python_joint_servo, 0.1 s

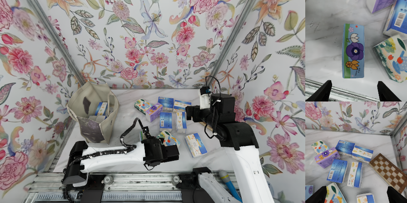R joints 5 55 75 -56 0 0, 273 -278 336, 80 8 -60, 9 -100 0, 94. L joints -81 112 101 -80 -30 -96, 142 -41 160, 49 12 -87, 26 -97 1, 75. Camera -59 -61 793, 64 0 -77, 0 -100 0
right.servo_j([0.094, 0.967, 1.304, -0.970, 0.003, -0.001])
right.gripper.move(0.094)
left.servo_j([-1.406, 1.956, 1.759, -1.404, -0.518, -1.682])
left.gripper.move(0.075)

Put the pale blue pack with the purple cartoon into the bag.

right.gripper.move(0.095)
left.servo_j([-1.372, 1.956, 1.588, -1.201, -0.515, -1.649])
left.gripper.move(0.077)
